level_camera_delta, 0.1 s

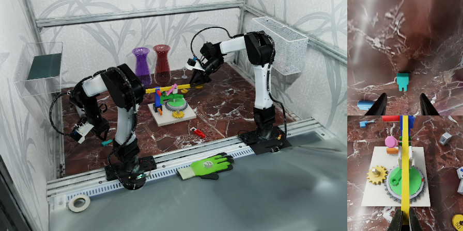R 89 731 1247, -72 65 -26, -35 -2 94, 10. L -316 804 932, 7 100 6, -73 1 68, 43. Camera 861, 0 60 80, 100 0 0

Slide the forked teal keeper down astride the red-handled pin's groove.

R500500500500500500490 L500506501500500501501
